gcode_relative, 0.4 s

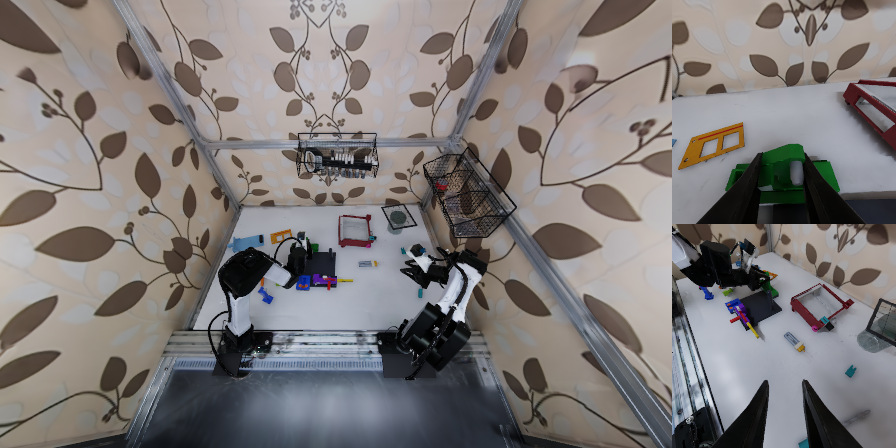R 213 -307 215, 51 66 -56, 79 -61 -1, 34. L 423 113 82, 97 -1 -25, -3 -100 -7, 37. Camera -140 -64 896, 64 2 -77, 1 -100 -2

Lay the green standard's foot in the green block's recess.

T1 G91 G1 X0.0 Y0.0 Z0.0 A0.0 B0.0 C0.0 S34.2
T2 G91 G1 X-0.4 Y-8.4 Z0.9 A-0.8 B-0.1 C-0.7 S0.0
